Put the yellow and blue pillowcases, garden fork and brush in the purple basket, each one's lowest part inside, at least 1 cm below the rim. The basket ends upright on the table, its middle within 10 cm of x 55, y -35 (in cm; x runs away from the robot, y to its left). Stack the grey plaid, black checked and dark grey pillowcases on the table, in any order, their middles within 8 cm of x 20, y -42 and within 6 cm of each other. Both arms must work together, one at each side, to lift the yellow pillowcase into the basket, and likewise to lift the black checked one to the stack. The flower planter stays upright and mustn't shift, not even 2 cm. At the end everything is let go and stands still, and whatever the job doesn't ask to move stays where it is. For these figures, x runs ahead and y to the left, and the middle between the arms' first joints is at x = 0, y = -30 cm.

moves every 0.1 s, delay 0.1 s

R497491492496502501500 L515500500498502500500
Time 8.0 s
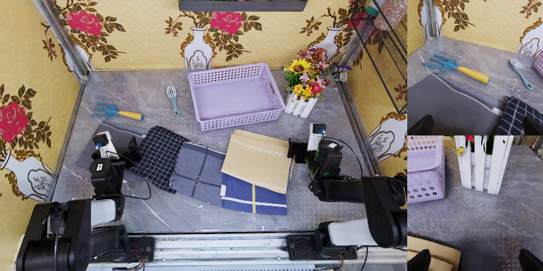C560 R586697361503545589600502496092 L426683354492522597598482512092

R493481484493504503500 L530501500496503501500
R494479486494505503500 L529499501496503501500
R496488489493506502491 L528500502495502501492
R500505488489506502491 L526502503493500501492
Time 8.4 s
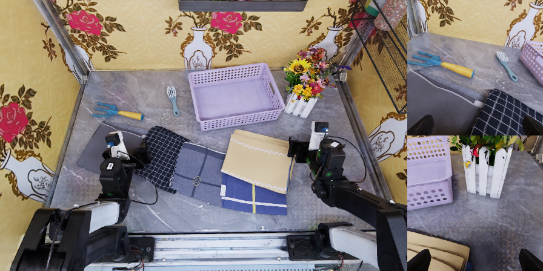C560 R584689358502545589600505495090 L436684354499525597599484505090

R500507487489506501495 L537502502491502502495
R501499492494505501500 L525501502493500501500
R500494496497505501491 L522502501492499502491
R500494497497505501491 L524505501491500502491
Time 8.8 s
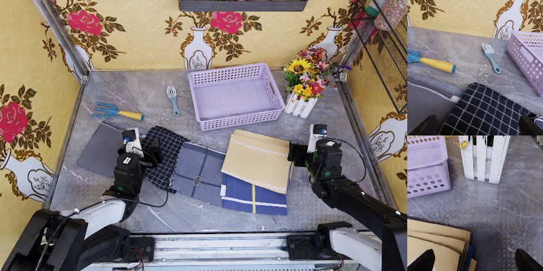C560 R583692353505554584599505491082 L448684354504531595599486500082

R498493496497505501495 L537504501490503502495
R499491499499504501500 L526503501493501502500
R500491498499504501491 L525506501492501502491
R500492498499504501491 L527508500491501503491
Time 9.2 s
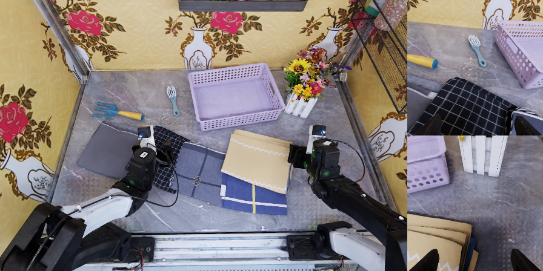C560 R582693351506558581599506488073 L459685354509539592599488495074

R498490497499504501495 L538505501490503503495
R499489499500504501500 L528501502493502502500
R499490499500504501491 L526503501492501502491
R499491498499504501491 L528506500491501503491
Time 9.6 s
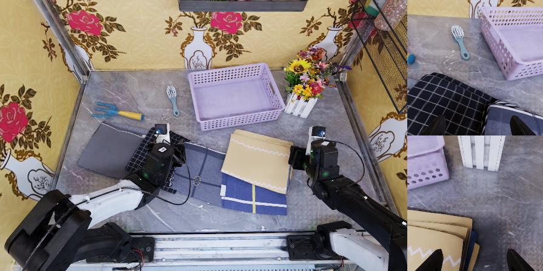C560 R581693349507561579599506486065 L470686354514546588599489490065

R498491497499504501495 L538506500490503503495
R499490499500504501500 L528504500493503502500
R500490499500505501491 L526504499492502502491
R499490498499505501491 L529506499491503503491
